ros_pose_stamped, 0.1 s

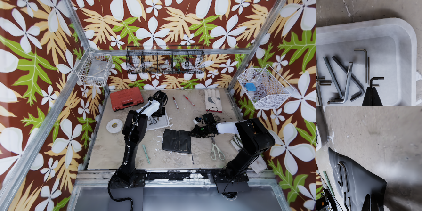R 277 -120 17, 13 69 -72, -11 -71 -70, 0. L 428 103 51, 23 -2 -97, 2 -100 2, 2. Camera -118 114 892, 61 -1 -79, -5 -100 -2
right_pose: {position: {x: 0.2765, y: -0.1197, z: 0.0170}, orientation: {x: -0.923, y: 0.074, z: -0.042, w: 0.375}}
right_gripper: {position: 0.0000}
left_pose: {position: {x: 0.4282, y: 0.1031, z: 0.0513}, orientation: {x: 0.993, y: 0.010, z: 0.114, w: 0.010}}
left_gripper: {position: 0.0020}

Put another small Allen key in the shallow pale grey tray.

right_pose: {position: {x: 0.2700, y: -0.1286, z: -0.0035}, orientation: {x: -0.937, y: 0.085, z: -0.024, w: 0.338}}
left_pose: {position: {x: 0.4251, y: 0.1041, z: 0.0207}, orientation: {x: 0.996, y: 0.009, z: 0.090, w: -0.004}}
left_gripper: {position: 0.0000}
